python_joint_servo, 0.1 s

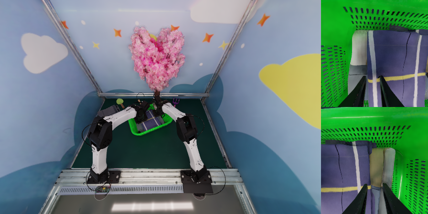R joints 30 132 113 -48 -2 5, 469 -35 76, 32 22 -92, 42 -90 -7, 31. L joints -31 120 96 -54 -12 -58, 400 97 78, 28 7 -96, 45 -89 7, 31. Camera -56 -57 805, 65 -1 -76, -1 -100 1
right.servo_j([0.521, 2.299, 1.972, -0.838, -0.043, 0.085])
right.gripper.move(0.031)
left.servo_j([-0.548, 2.091, 1.678, -0.942, -0.204, -1.015])
left.gripper.move(0.031)

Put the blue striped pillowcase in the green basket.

right.servo_j([0.517, 2.292, 1.949, -0.834, -0.056, 0.065])
right.gripper.move(0.032)
left.servo_j([-0.548, 2.094, 1.677, -0.920, -0.197, -0.991])
left.gripper.move(0.032)
